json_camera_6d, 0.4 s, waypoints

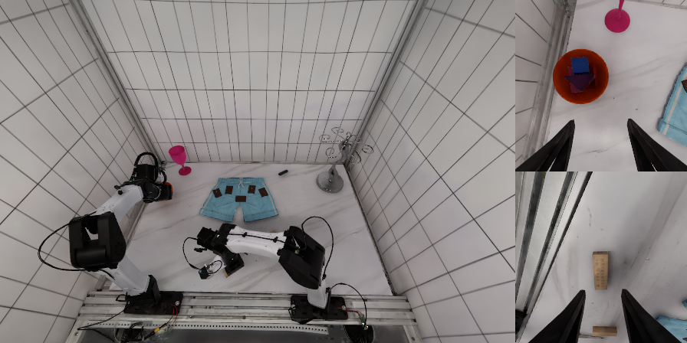R -101 363 777, -1 67 74, -53 -63 57, 48. L -446 113 938, -8 23 97, 98 -13 11, 68. Camera 880, -1 -67 -74
{"right": {"position": [-0.101, 0.363, 0.777], "rotation": [-0.845, 0.393, -0.362, -0.535, -0.628, 0.565], "gripper": 0.048}, "left": {"position": [-0.446, 0.113, 0.938], "rotation": [-0.153, -0.964, 0.217, 0.985, -0.131, 0.114], "gripper": 0.068}}

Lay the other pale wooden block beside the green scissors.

{"right": {"position": [-0.102, 0.395, 0.805], "rotation": [-0.838, 0.410, -0.360, -0.546, -0.618, 0.566], "gripper": 0.049}, "left": {"position": [-0.446, 0.114, 0.938], "rotation": [-0.155, -0.964, 0.218, 0.985, -0.132, 0.115], "gripper": 0.068}}
